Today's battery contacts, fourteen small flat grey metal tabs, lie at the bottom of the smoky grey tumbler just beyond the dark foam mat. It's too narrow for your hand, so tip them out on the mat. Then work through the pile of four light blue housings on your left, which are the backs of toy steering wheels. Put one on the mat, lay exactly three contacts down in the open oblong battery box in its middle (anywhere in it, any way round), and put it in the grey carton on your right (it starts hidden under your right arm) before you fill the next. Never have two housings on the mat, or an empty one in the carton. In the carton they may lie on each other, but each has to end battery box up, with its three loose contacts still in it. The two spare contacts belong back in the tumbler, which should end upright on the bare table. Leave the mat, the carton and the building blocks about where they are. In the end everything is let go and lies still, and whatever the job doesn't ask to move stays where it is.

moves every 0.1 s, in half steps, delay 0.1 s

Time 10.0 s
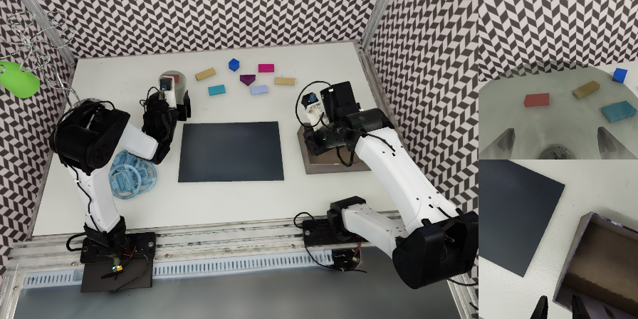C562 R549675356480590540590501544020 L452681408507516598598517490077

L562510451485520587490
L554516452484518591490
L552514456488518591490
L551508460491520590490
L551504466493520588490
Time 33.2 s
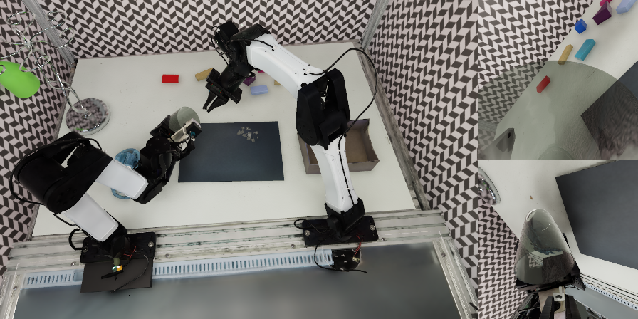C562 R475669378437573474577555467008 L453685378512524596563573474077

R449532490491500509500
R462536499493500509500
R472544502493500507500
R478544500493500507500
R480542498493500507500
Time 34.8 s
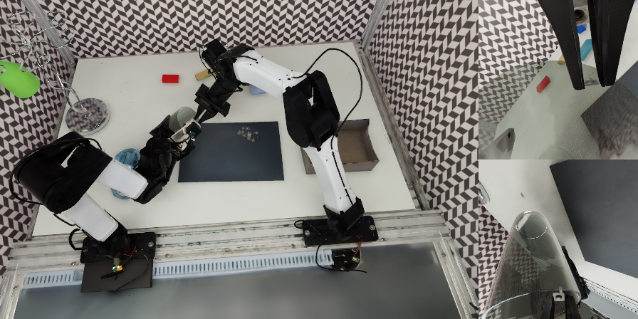C562 R468679376435570471576555465008 L453685378512524596563573474077

hold
hold
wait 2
R502502498
hold
hold
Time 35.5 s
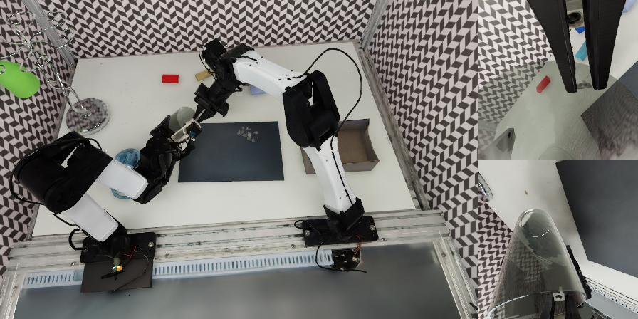C562 R467678376434569470575557465008 L453685378512524596563573474077

hold
hold
R502498500500500500520
R502498500500500500520
R504488502500500500513
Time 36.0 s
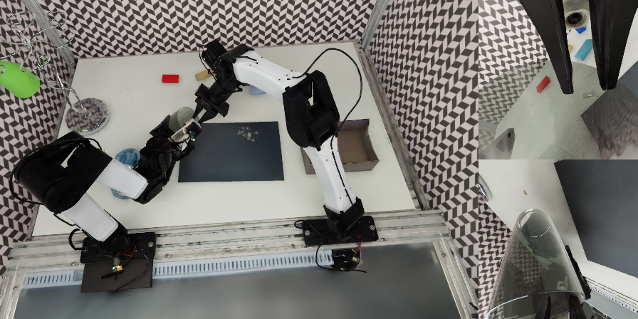C562 R467679375434569470575556465027 L453685378512524596563573474077

R506478502
R523458510
R541436517
R572446524506496497500
R604466527507496491500
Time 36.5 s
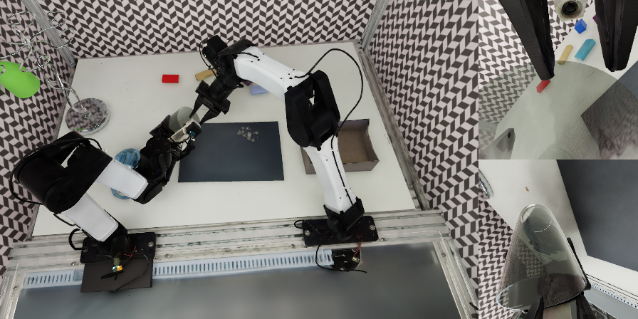C562 R470674377434569470575556466027 L453685378512524596563573474077

R625508514518484471500
R632534501532474454500
R632554487545464442500
R632564481550458434500
R633566491554458430500
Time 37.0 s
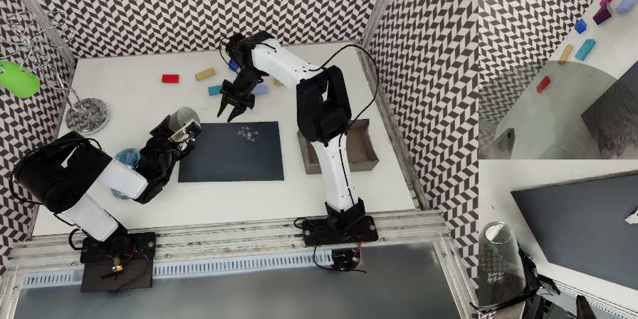C562 R490682379453584472588543479027 L453685378512524596563573474077

R630566503558456429500
R615566514555462436500
R598562524553466446500
R566548532541476465500
R537534537532486479500
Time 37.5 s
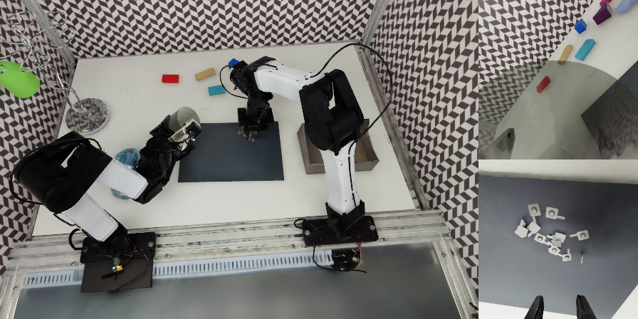C562 R512699373494599486599508509027 L453685378512524596563573474077

R515518537525492490500
R507512531518496496500
R508512519512496495500
R509510513508498495500
R509508511508498495500
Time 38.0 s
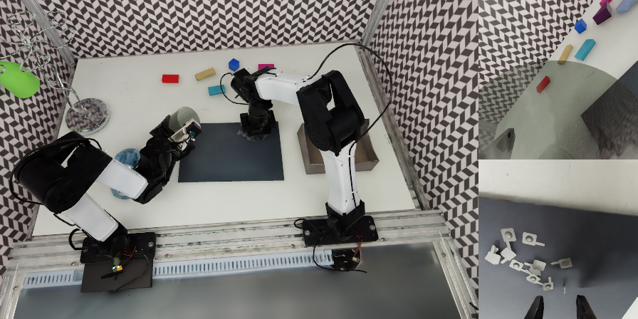C562 R514704377498600495599503514027 L453685378512524596563573474077

R509508509506498495500
R509504507504500494500
R509500507504500494500
R509498507505500492500
R510498505503500492500
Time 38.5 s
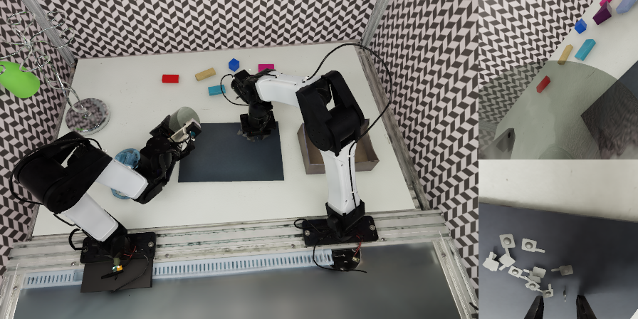C562 R514706377497600497599503514027 L453685378512524596563573474077

R512498505503500492500
R510498503502500494500
R508498503
R506498500
hold
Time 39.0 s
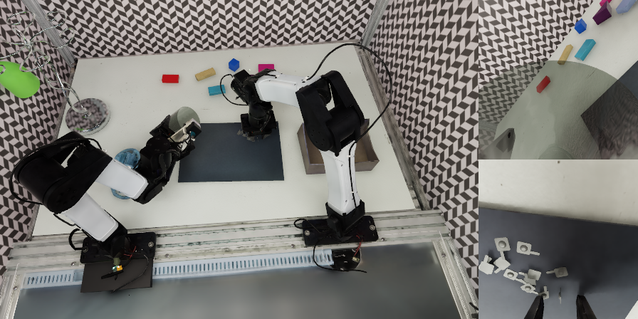C562 R515706378500600498599500514027 L453685378512524596563573474077

hold
hold
hold
hold
hold
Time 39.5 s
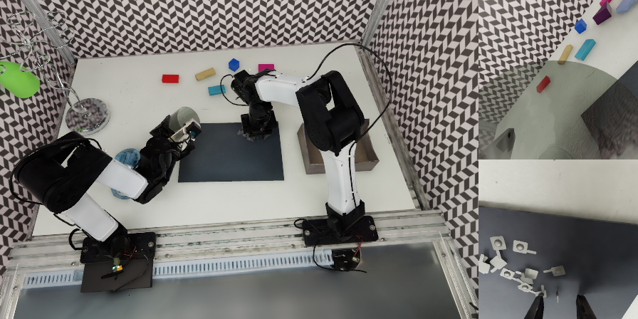C562 R515706378501600498599499514027 L453685378512524596563573474077

R498498502500500500494
R498498502500500500494
R498498502500500502488
R498498502500500502488
R498498502500500502490
R498498502500500502493
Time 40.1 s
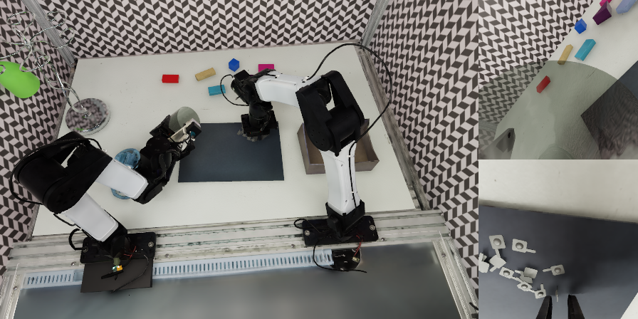C562 R515705378501600498599499514011 L453685378512524596563573474077

R498498502500500502494
R498498502500500500495
R498488500
R500480500
R500452498
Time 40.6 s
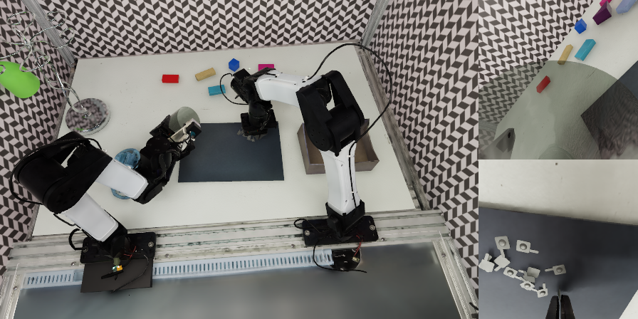C562 R515704378501600498599500515001 L453685378512524596563573474077

R502428496500500500504
R494412496495504510500
R489406493489508517500
R469418489475520536500
R455434486461528553500
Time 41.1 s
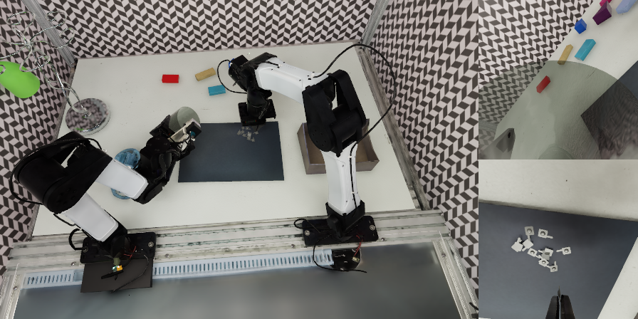C562 R512693380496600496599504513001 L453685378512524596563573474077

R437446483451536564500
R419450479444538570500
R391444481444534566500
R375432484449530560500
R367422485456526553500
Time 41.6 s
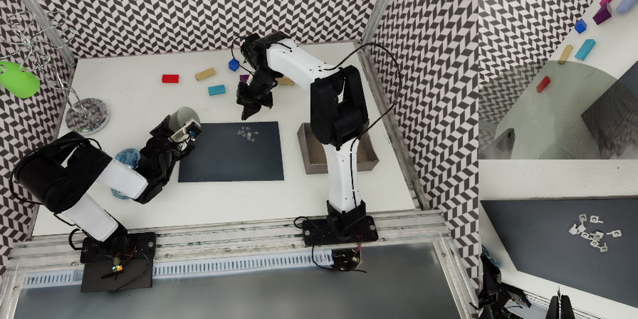C562 R501681382458589480591540487001 L453685378512524596563573474077

R367420481460522547500
R380442474465516535500
R392468473470512524500
R412496475477510514500
R421510479485508509500
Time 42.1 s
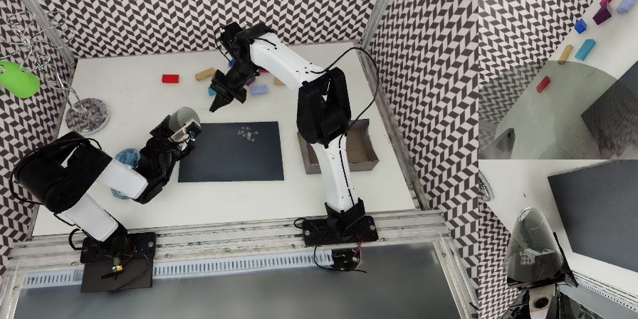C562 R479670379437573472578555470001 L453685378513524596563573474077

R437520487489506507500
R447528492494504505500
R462538495494504505500
R472544498496502504500
R480544496496502504500
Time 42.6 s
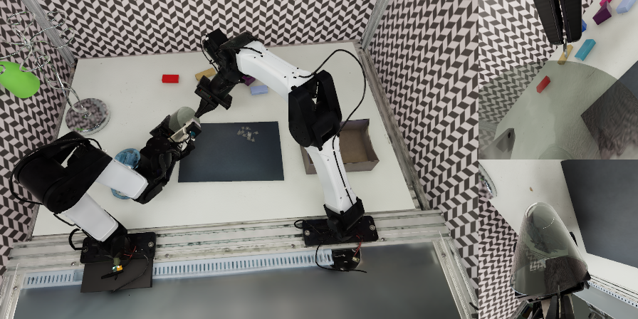C562 R469672376436571471576556467001 L453685378513524596563573474077

R482536499
R484530497
R484522497
R486518497
R488516495
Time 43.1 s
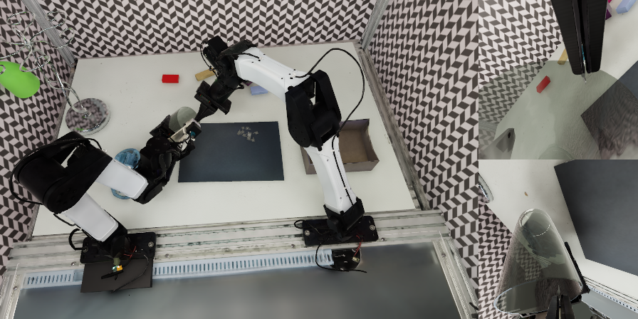C562 R468677376435570471576556466001 L453685378513524596563573474077

R490516495
R491514493
R491514493
R491512493
R494510496
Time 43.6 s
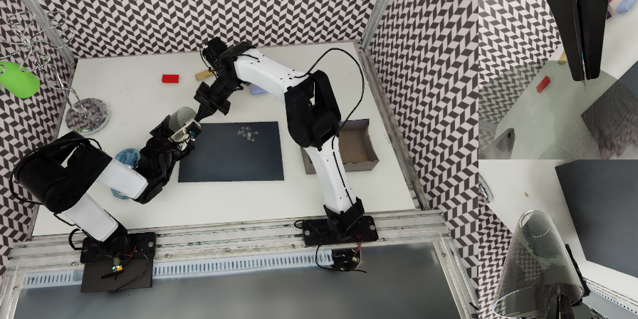C562 R468678376435570471575556466001 L453685378513524596563573474077

R496506498
hold
hold
hold
hold
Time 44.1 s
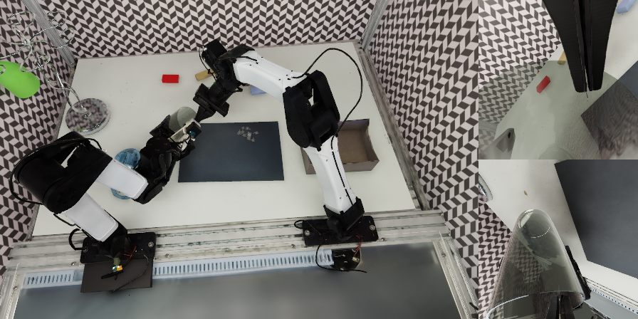C562 R467679376434569470575557465001 L453685378513524596563573474077

hold
R502500500500500500519
R502498500500500500519
R502490502500500500513
R504480502
R521458510
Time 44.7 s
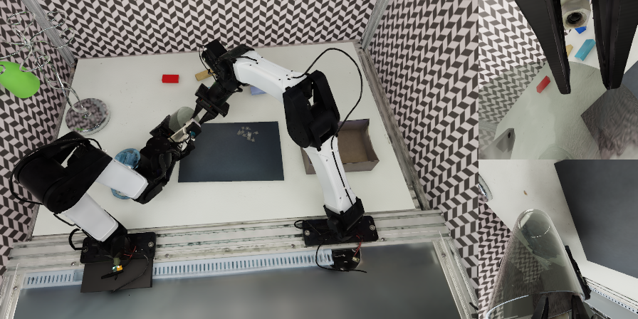C562 R467679375434569470575556465019 L453685378513524596563573474077

R537438515
R567442520502498498500
R596458524504496496500
R628484505518484481500
R644494484531472470500
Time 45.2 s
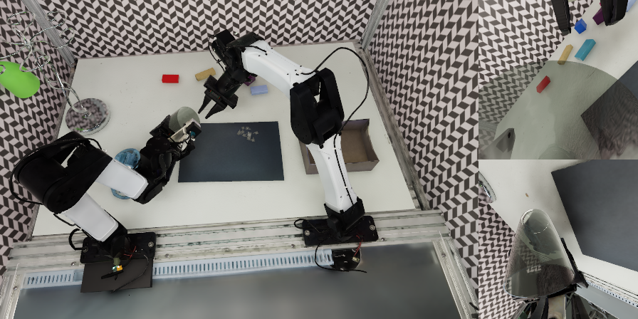C562 R476674380435570470576555465019 L453685378513524596563573474077

R654504459546460458500 L497498512501498492490
R661506449554452450500 L492498525501496482490
R664512455561448447500 L481494561501488458490
R669518466563448445500 L477486588503482436490
R662524477563450445500 L475476608507478416490
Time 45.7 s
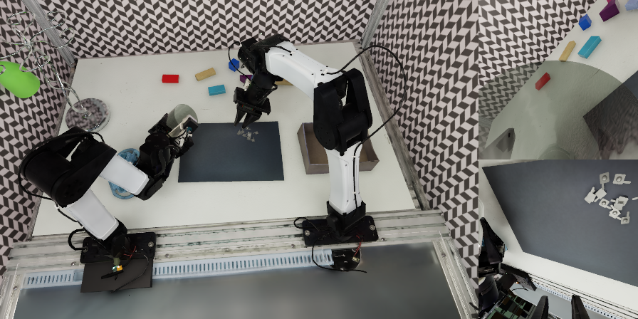C562 R503679371461588474592539494019 L450687383510525596570567476077

R655522489561454447500 L476472614510478406490
R630514503556460454500 L477476612508478404490
R609506511551466462500 L477482610508478404490
R581498519543474471500 L483504581504484422490
R561492519534480479500 L490532553501490442490
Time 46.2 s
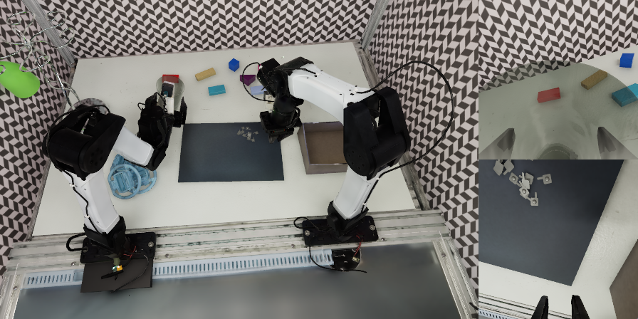C562 R527686363490599492596511525019 L444683407503516599597522494077

R538484521525488486500 L496544520499496464490
R526482520519492490500 L501536508500498478490
R519480518515496493500 L501512506505500486490
R517480513512498495500 L502506504505500492490
R517480509510500495500 L500504504
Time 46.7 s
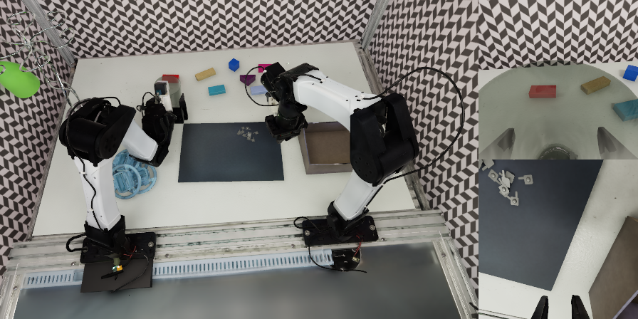C562 R531687365496600499595504532019 L443690411502516599600504497077

R517480509510500495500 L500504502
R513482507508500497500 L500504502
R510486505506500499500 L500504502
R504494502 L500504502
L500504502
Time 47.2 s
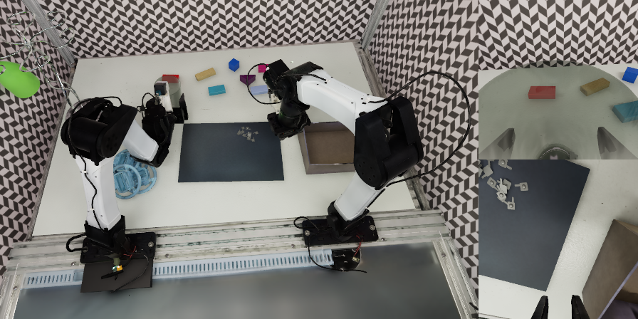C562 R533685366498600504595501533019 L444690411502515599600502497077

L500504502
L500504502
L498504500
L498504500
L498504500
L498504500
L498504500
L498504500498500502517
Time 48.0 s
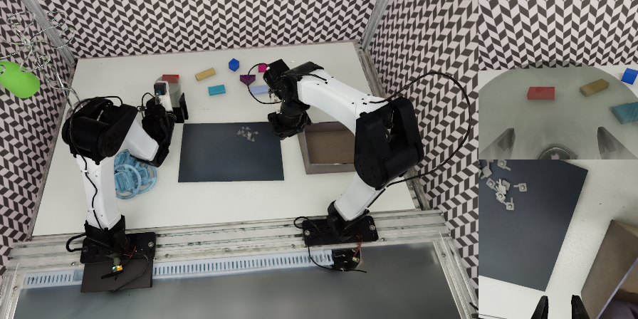C562 R533684366498600505595500533019 L444690412503514599600502497077

L498502498498500502517
L500502498498500502513
hold
L501500486
L500496472
L499486436
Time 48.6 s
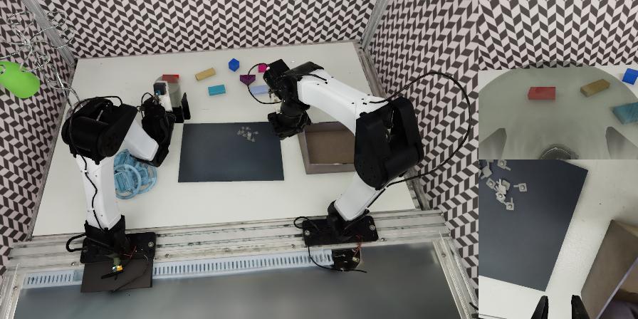C562 R533684366498600505595500533019 L443690411502515599600502497093

L498470407
L494442383494500498500
L488426375488498495500
L467426365466494495500
L454446358444492497500
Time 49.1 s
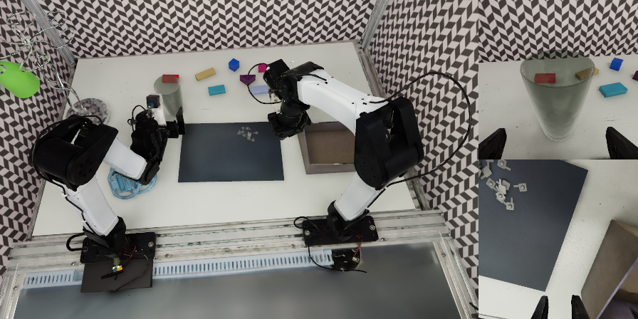C562 R533684366498600505595500533019 L442678390505520598600500495093

L444490351415492503500
L441544339387494509500
L444570333366496513500
L439562318359496510500
L436550308355496506500
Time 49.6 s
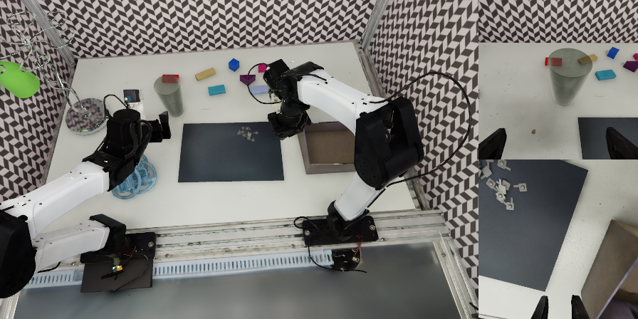C562 R533684366498600505595500533019 L437670376503546589600497498093

L432546300351494504500
L437548296351494502500
L445550297356496500500
L459546316374498500500
L471536337398502500500
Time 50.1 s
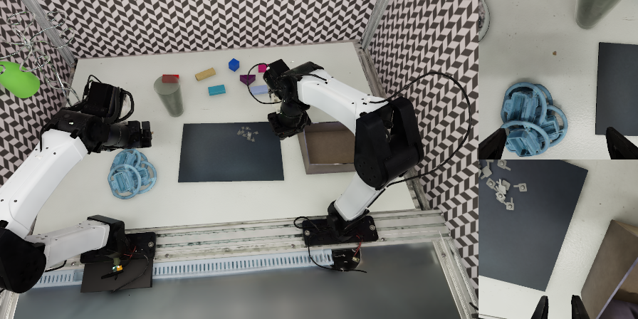C562 R533684366498600505595500533019 L426672355500592540600498505093

L484518374428504498500
L490504409450504498500
L493496439468504499500
L496496457480504500500
L497496468486504501500
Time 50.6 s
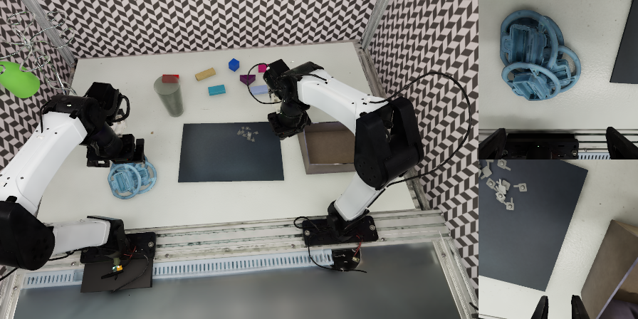C562 R533684366498600505595500533019 L424675340501600505600499506093

L496496472488502501500
L496496474490502501500
L496496476492502501500
L498496480492502501500
L497496486
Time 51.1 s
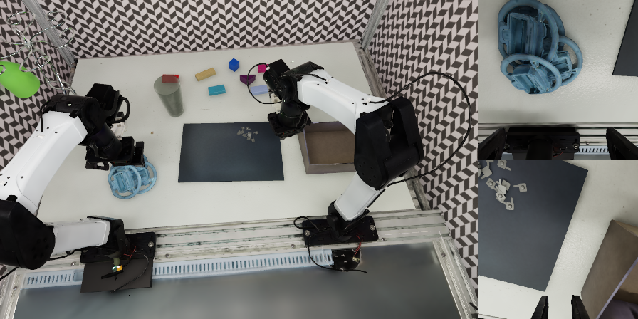C562 R533684366498600505595500533019 L423675338501600501600499505093

L499496492
hold
hold
hold
hold
